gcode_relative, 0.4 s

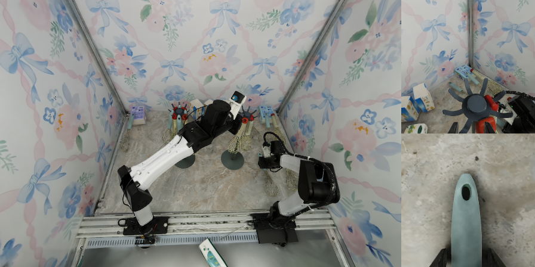R 310 -337 15, 39 1 -92, -1 -100 -1, 39. L 324 -107 432, 66 -71 -26, -73 -68 1, 26. Camera -130 79 913, 60 -5 -80, -4 -100 3

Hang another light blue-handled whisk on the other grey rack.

T1 G91 G1 X-0.2 Y0.1 Z0.0 A0.2 B-0.1 C-0.1 S39.6
T2 G91 G1 X-0.4 Y-0.4 Z-0.9 A0.0 B0.0 C0.0 S25.6
